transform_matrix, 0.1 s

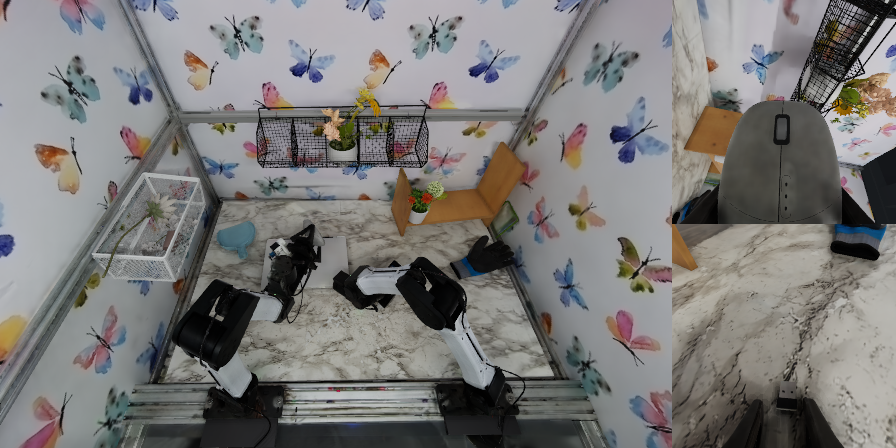R 342 -131 13, 53 -67 -52, -79 -61 -2, 29. L 408 126 203, 92 -39 5, 5 25 97, 62. Camera -119 65 884, 64 -1 -77, -1 -100 0
right matrix: 0.303 -0.794 0.528 0.342 -0.418 -0.608 -0.675 -0.131 0.857 -0.016 -0.516 0.013; gripper: 0.029
left matrix: 0.390 0.054 0.919 0.408 0.886 0.251 -0.391 0.126 -0.252 0.966 0.051 0.203; gripper: 0.062

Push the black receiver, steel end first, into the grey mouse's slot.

right matrix: 0.303 -0.795 0.525 0.339 -0.381 -0.606 -0.698 -0.137 0.873 0.012 -0.487 0.011
left matrix: 0.390 0.053 0.919 0.408 0.886 0.252 -0.390 0.126 -0.252 0.966 0.051 0.203; gripper: 0.051
